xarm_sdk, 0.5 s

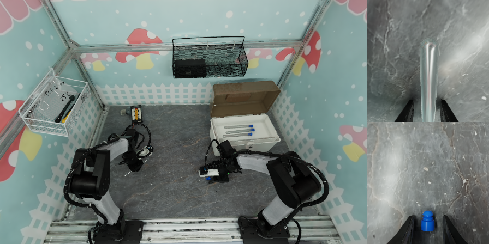R 220 -104 14, -7 52 -85, 99 15 1, 33. L 286 277 13, -1 0 -100, -76 -65 1, 34. Camera -108 29 884, 62 0 -78, -1 -100 -1
right.set_servo_cartesian([220.3, -104.4, 14.4, 179.2, -31.6, 99.2])
right.set_gripper_position(307)
left.set_servo_cartesian([286.4, 277.0, 13.1, 179.7, 0.3, -49.8])
left.set_gripper_position(317)

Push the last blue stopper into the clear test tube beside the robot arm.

right.set_servo_cartesian([218.7, -113.8, 17.3, 180.8, -29.7, 97.7])
right.set_gripper_position(0)
left.set_servo_cartesian([285.3, 277.6, 21.3, 179.6, 0.5, -49.8])
left.set_gripper_position(0)
